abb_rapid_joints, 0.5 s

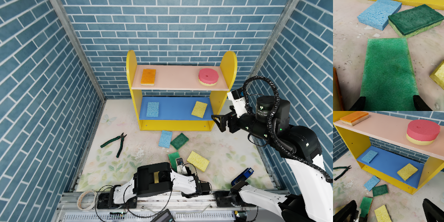R joints 29 63 101 -66 1 0, 239 -174 445, 78 41 -48, 47 -88 0, 93. L joints -85 127 74 -51 -54 -107, 162 -18 14, 79 20 -58, 25 -97 1, 57. Camera -118 59 894, 63 -1 -77, -1 -100 0
T_ROB_R: MoveAbsJ [28.9,63.4,101.1,-65.9,1.3,-0.1], vmax, fine, tool0;
T_ROB_R: g_MoveTo 93.2;
T_ROB_L: MoveAbsJ [-84.5,126.8,74.4,-50.8,-53.6,-106.9], vmax, fine, tool0;
T_ROB_L: g_MoveTo 57.0;

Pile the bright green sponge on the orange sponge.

T_ROB_R: g_MoveTo 93.6;
T_ROB_L: MoveAbsJ [-83.9,111.9,77.8,-64.6,-53.0,-97.9], vmax, fine, tool0;
T_ROB_L: g_MoveTo 39.9;
